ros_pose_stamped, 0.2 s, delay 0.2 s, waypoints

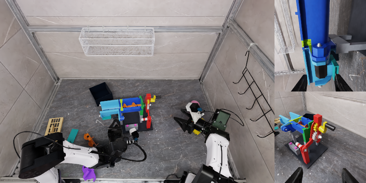R 287 -287 217, 65 72 -25, 74 -67 0, 60. L 275 40 139, 99 7 -15, -15 -1 -99, 44. Camera -115 -77 873, 65 1 -76, 1 -100 0
right_pose: {position: {x: 0.2870, y: -0.2866, z: 0.2171}, orientation: {x: -0.722, y: -0.318, z: -0.561, w: 0.249}}
right_gripper: {position: 0.0601}
left_pose: {position: {x: 0.2747, y: 0.0396, z: 0.1390}, orientation: {x: -0.555, y: 0.515, z: -0.447, w: 0.477}}
left_gripper: {position: 0.0441}

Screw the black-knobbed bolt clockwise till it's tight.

right_pose: {position: {x: 0.2873, y: -0.2863, z: 0.2168}, orientation: {x: -0.721, y: -0.319, z: -0.563, w: 0.249}}
right_gripper: {position: 0.0602}
left_pose: {position: {x: 0.2726, y: 0.0456, z: 0.1344}, orientation: {x: -0.599, y: 0.599, z: -0.384, w: 0.367}}
left_gripper: {position: 0.0442}
